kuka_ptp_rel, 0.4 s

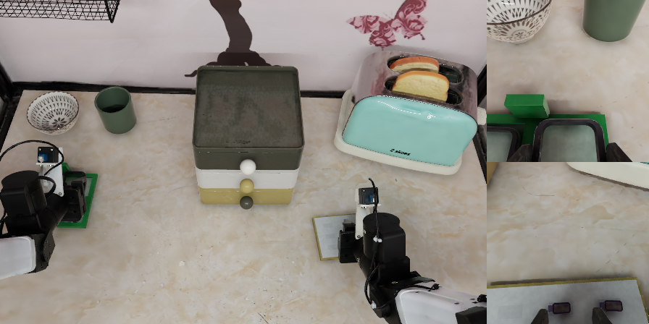R joints 14 95 30 28 9 5, 385 -236 41, 80 3 -60, 6 -100 2, 33. L joints 9 109 45 31 8 4, 467 350 50, 85 -1 -53, -1 -100 0, 49. Camera 5 0 867, 54 -1 -84, 1 -100 2

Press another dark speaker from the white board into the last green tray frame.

R: PTP_REL {A1 -0.23, A2 0.05, A3 -0.11, A4 0.28, A5 -0.10, A6 -0.33}
R: GRIP(33.1)
L: PTP_REL {A1 -0.01, A2 0.16, A3 0.16, A4 -0.01, A5 0.03, A6 -0.01}
L: GRIP(34.1)
